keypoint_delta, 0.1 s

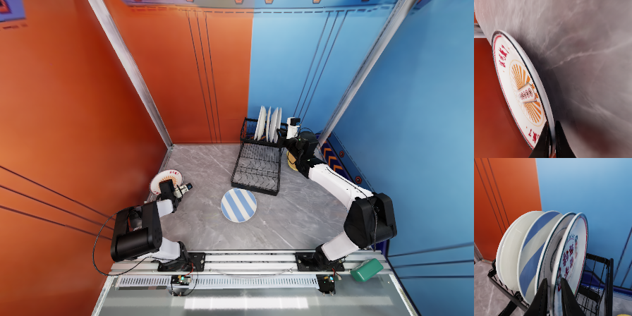R 216 460 570, -32 3 95, 95 6 31, 16. L -387 768 384, -41 70 58, 40 71 -58, 8. Camera 795, 0 76 65, 100 0 0

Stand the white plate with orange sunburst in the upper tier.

R500512499503521500494522497 L501501499497496503504508494
